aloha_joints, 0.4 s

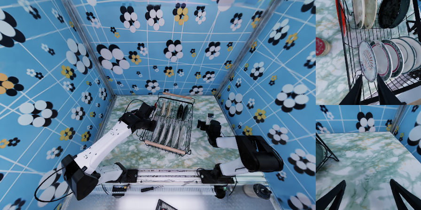R joints 0 90 20 42 7 3, 375 -323 64, 87 -13 -47, -13 -99 2, 93. L joints -35 77 71 -55 5 -16, 260 104 209, 34 -36 -87, -39 -90 21, 31. Camera -47 67 798, 64 1 -77, 1 -100 0
[-0.616, 1.339, 1.242, -0.952, 0.088, -0.278, 0.34, 0.008, 1.571, 0.354, 0.729, 0.129, 0.053, 1.00]

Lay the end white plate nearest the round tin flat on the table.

[-0.681, 1.383, 1.257, -1.009, 0.089, -0.321, 0.33, 0.008, 1.571, 0.354, 0.729, 0.129, 0.053, 1.00]
